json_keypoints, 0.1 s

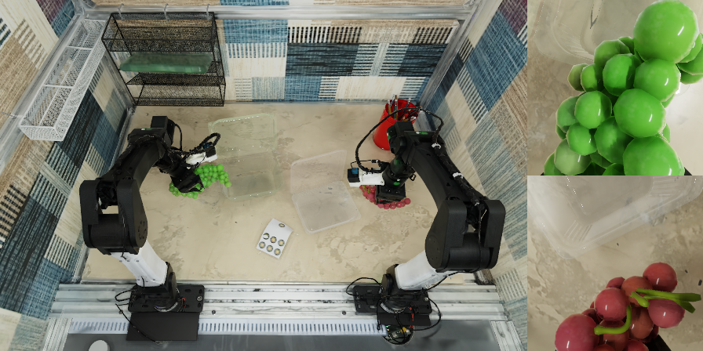R 264 -291 125, 3 8 -100, 99 -15 2, 46. L 319 245 115, 12 -37 -92, -88 -47 7, 66. Camera -186 28 925, 54 2 -84, 1 -100 -1
{"right": {"points": [260.5, -300.0, 244.7, 231.9, -285.6, 124.5, 296.7, -295.6, 125.8]}, "left": {"points": [304.0, 289.6, 225.8, 281.2, 224.7, 118.6, 356.4, 264.9, 112.4]}}

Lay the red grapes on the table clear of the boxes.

{"right": {"points": [261.1, -329.4, 233.7, 231.4, -316.8, 114.3, 291.0, -323.4, 113.9]}, "left": {"points": [283.8, 312.2, 220.7, 267.5, 244.2, 115.5, 337.1, 281.8, 110.3]}}
